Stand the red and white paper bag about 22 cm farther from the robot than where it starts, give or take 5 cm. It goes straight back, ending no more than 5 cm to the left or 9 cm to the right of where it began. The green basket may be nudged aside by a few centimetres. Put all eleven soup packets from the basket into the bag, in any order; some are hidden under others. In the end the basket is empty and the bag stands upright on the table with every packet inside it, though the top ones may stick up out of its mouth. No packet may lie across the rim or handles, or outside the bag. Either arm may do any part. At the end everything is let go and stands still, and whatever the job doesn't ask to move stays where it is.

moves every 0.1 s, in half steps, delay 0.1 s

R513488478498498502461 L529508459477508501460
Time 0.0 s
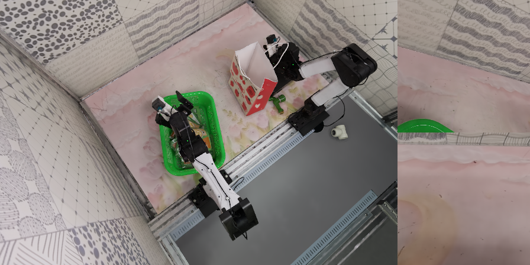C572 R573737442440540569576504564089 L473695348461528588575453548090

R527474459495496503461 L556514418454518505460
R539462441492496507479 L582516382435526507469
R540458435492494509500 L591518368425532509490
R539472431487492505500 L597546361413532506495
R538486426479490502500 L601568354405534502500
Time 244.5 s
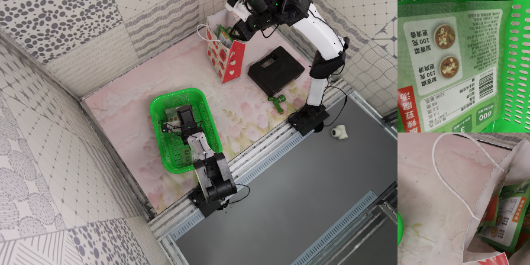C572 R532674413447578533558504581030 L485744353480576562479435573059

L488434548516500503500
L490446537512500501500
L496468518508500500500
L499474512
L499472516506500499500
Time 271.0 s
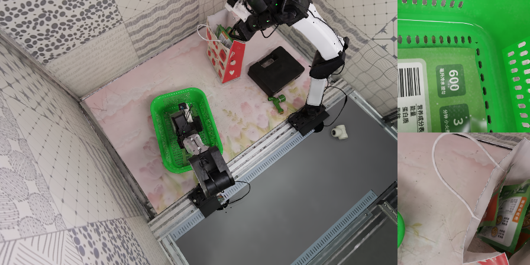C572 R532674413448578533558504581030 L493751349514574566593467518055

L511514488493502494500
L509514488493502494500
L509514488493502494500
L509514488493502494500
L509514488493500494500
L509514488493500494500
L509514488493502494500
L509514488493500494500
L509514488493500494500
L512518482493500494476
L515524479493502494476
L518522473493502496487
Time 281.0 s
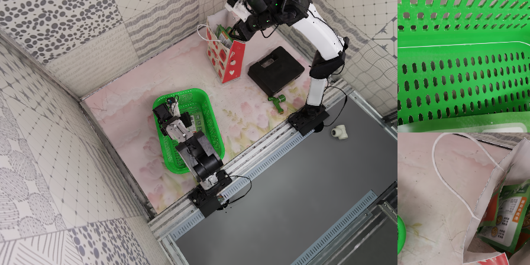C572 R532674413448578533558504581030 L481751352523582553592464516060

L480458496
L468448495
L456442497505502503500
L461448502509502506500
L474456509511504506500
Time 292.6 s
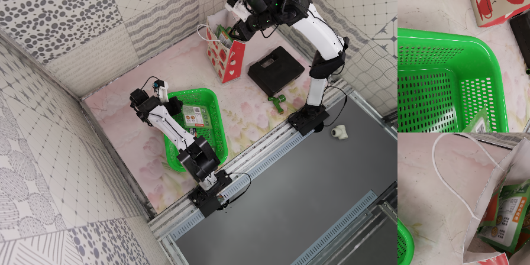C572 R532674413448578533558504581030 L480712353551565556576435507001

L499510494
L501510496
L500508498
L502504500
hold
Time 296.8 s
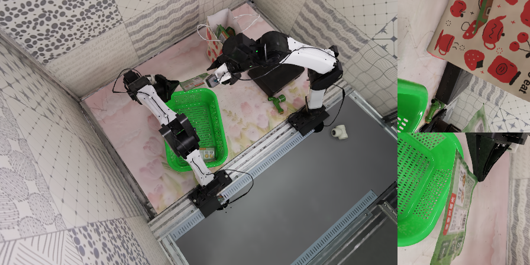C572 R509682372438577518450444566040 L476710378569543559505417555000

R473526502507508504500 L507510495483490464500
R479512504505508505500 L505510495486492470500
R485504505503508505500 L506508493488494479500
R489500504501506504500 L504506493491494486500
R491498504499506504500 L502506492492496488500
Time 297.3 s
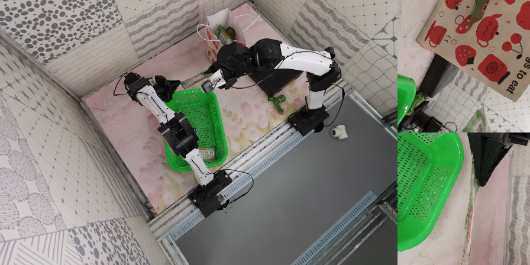C572 R507687372440576523450442564040 L477710379572537559492420559000

R491496502499504506500 L502504492494496491500
R493492503499504506500 L500502492495496493500
R494492501499502506500 L500504492495498495500
R498496502 L497498495
L498494498
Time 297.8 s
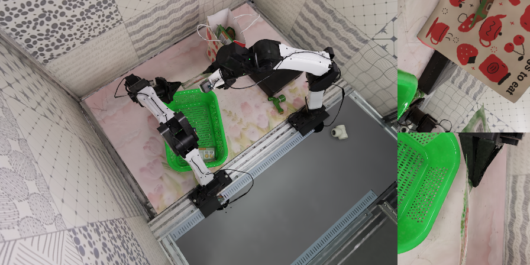C572 R506686372439575524452441565040 L478712378573536559488422562000

L500494498
R504498501 L500494500
R504494501 L500494500
R504494501 L500494500
R504494501 L500494500
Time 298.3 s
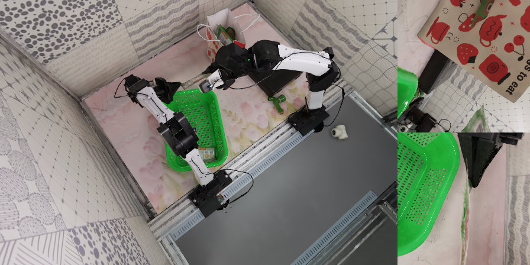C572 R505687372438575524453441565040 L477712377573536559488423562000

R504494501 L500496502
R504494501 L498496502
R504494501
R504496501
R504496501
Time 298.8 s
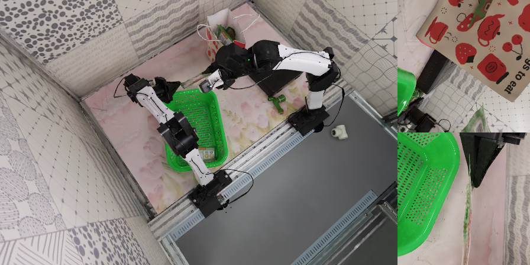C572 R505687372438575524453441565040 L477711378573536559488422562000

R493506505
R480518506
R471530510
R465540511
R458546514
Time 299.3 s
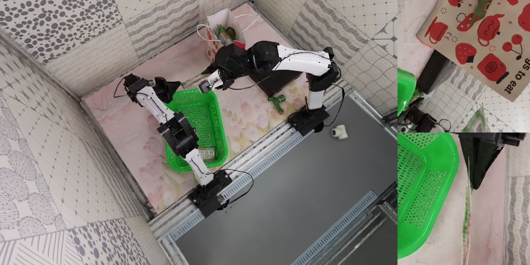C572 R504688373438574524454440565040 L477711378573536559488422562000

R454552515
R461552510
R470548506499498494500
R479536502499498494500
R482530500
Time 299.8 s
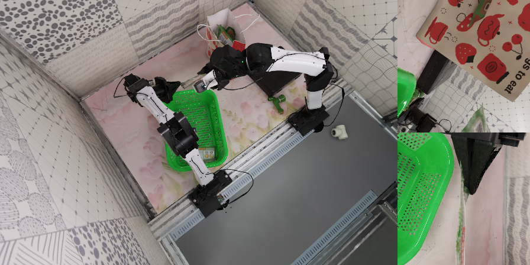C572 R501691374437574525455440566040 L477711378573536559488422562000

R484530501
R484528501
R485522501
R489510502
R496498501
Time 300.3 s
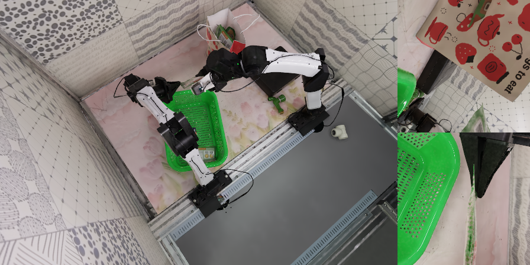C572 R499695374439576524453441566040 L477711378573536559488422562000

R500492500
R502494500
R502494500
R502494500
R502496500
R502496500
R502496500
R502496500
R502496500
R502496500500500500461
R502496500500500502461
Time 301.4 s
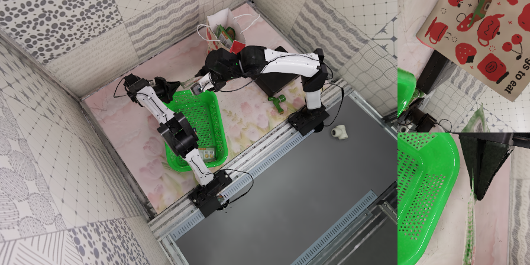C572 R498695375439575524453441566029 L477711378573536559488422562000

R502496500500500502483
R505500497
R505500497
R505500497
R505502497
R505500497
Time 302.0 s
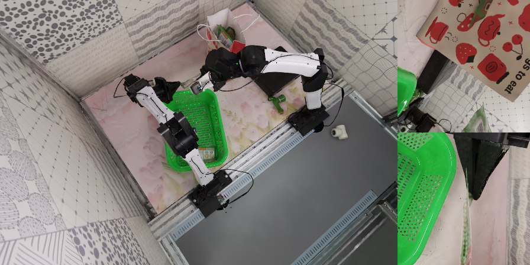C572 R498695375438575524454440566003 L477711377573536559488422562000

R504500499
hold
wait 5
L473486472500500500532
L447474444498500502532
R513454523491516506498 L491488416477510512521
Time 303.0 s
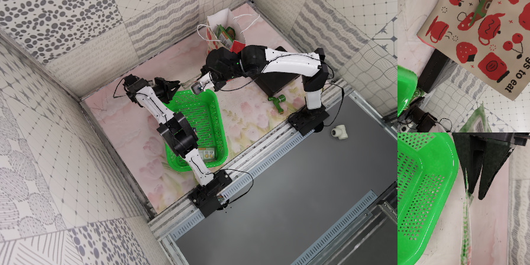C572 R499695375439575523453441566003 L475710376572536559489422561021

R518404549482532517498 L556514397455522521500
R528364571471548531498 L621542383434532531500
R531366586462560537498 L641542375430536542500
R535416587456560534498 L619544362433532555500
R532440580454560535498 L591554352434524562500
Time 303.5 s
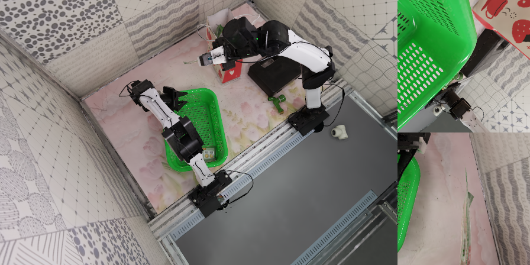C572 R506669385430566527478444580003 L488713360573557537508439579031

R528454580451558537498 L559570345438518569500
R528432582451560547498 L539576345441516573500
R528416588452562555498 L513578343448512581500
R528418590451564557498 L494576343453512586500
R528436592450564555498 L474574345462508594500
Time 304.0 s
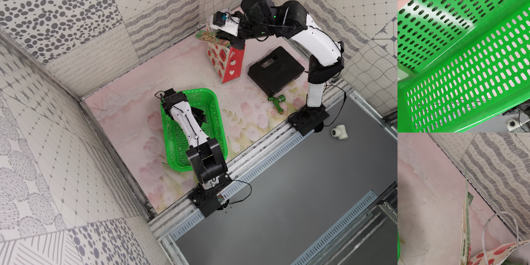C572 R516661401429561535518467593003 L506724332550587501538477590031

R527452594448564552498 L456570350467508597500
R527472596447566548498 L451546402478502575500
R529486596446566544498 L451522451487496552500
R527508596443566537498 L457506489495494534500
R529524596440566532498 L469502493495496523500
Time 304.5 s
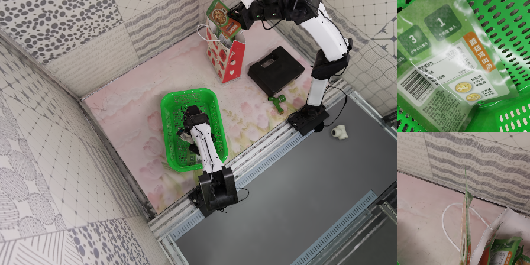C572 R526656418432557546557503582003 L507734311514598485547507588031

R529554596441568528498 L478502489494498517500
R522592597439566526498 L482500488495498515500
R506588569455548517498 L486500489496498511500
R491532541477532520498 L492500490496500507500
R481474523497518524498 L495498493
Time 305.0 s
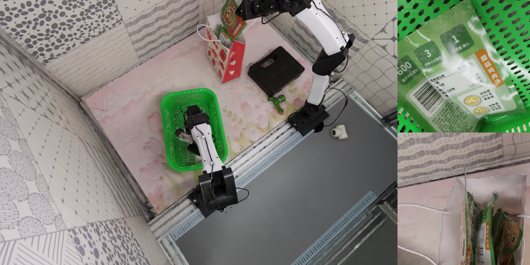C572 R536671433446570547582531549003 L504735311506599484545512589031

R479466514504510521498 L499498496
R479470514505508517498 L501498496
R481476514505506515498 L503498497
R483480513506506511498 L503498497
R485490511505504507498 L503500497
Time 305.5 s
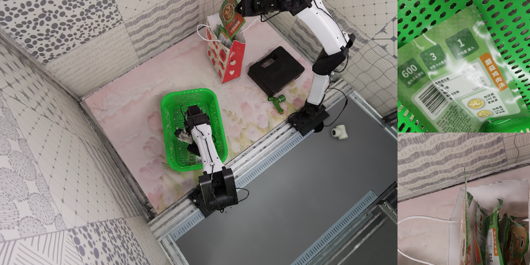C572 R535668434443566549581538544003 L503734311504599484545513589031

R491496506 L503500497
R494502507
R497508505
R497512505
R497516503
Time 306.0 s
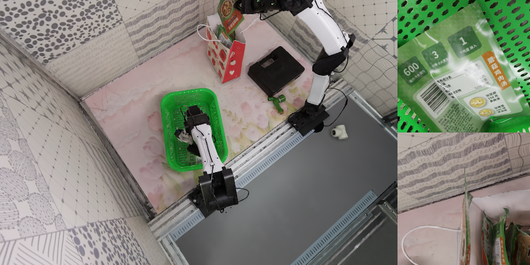C572 R533665434441562551580540544003 L504734310505598483545513588031

R498514502
R500510500
R500508500
R500506500
R500506500
R500506500
R500506498
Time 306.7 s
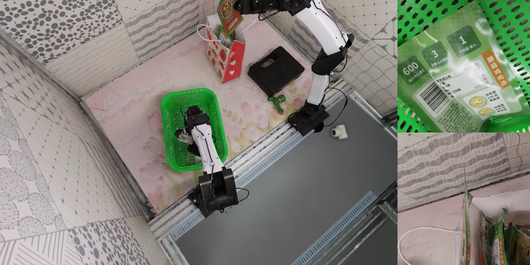C572 R533666435442563551581540544003 L504734310505598483545513588031

R502504498
R502504498
hold
hold
hold
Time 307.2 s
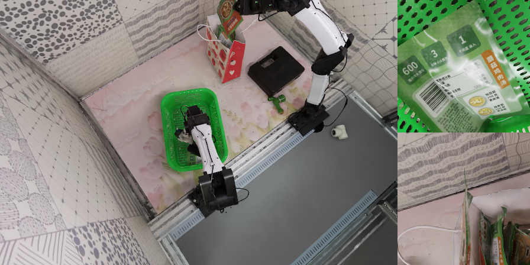C572 R533667435442564551581539543003 L504734310505598483545513588031

hold
R500496498
R500496498
R503508505497494497498 L500534500500500500468
R504518511491488496498 L502566500500500500468
R503528515485482493498 L501584504502500500488
R504536519481478492498 L496580518506500501500
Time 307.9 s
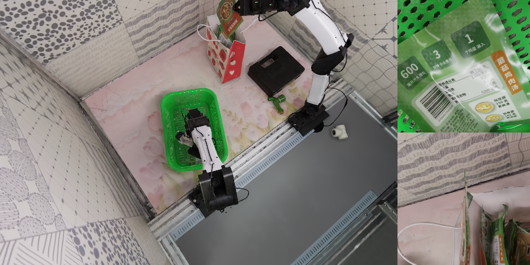C572 R533668435441565548580539545003 L505740308506598480545515588000

R498560518476482489498 L492564527510500502500
R493582513470486487498 L491552531512500502500
R488582508470490487498 L492540527512500502500
R489574506473492490498 L493536523510500502500
R495558503481494494498 L494524519508498502500
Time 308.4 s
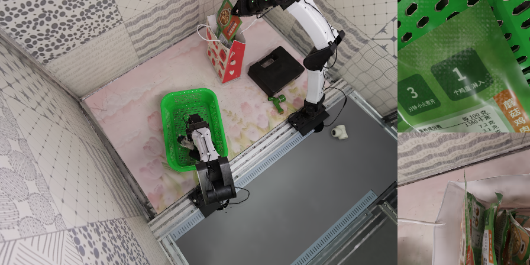C572 R533680440444575535581540544003 L505751308506598481546514588000

R500544500488496499498 L494516517
R498536498494496501498 L494514517
R497514497501498506498 L494514517
R501496496504498509498 L494514517
R500502498503500507498 L494514517
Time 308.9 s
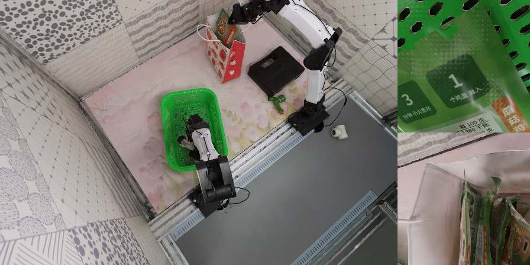C572 R532691439446579528581540542003 L505752308506598481546514588000

R500508500 L495512513
R498514502 L495512515
R498518500 L495512513
R500524498 L495512515
R503528495 L495512515
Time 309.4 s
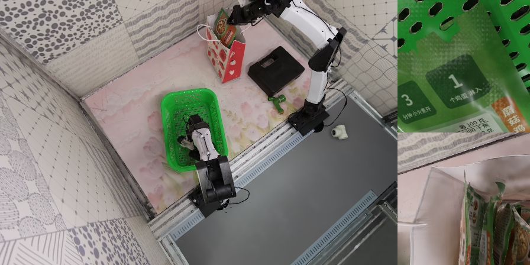C572 R530691440442576530579543544003 L505752308506598481546514588000

R504532493495500495498 L495512515
R506530493493500492498 L495512515
R506530493493500492498 L495512513
R508530493494500491498 L495512513
R508528493492500490498 L495512515
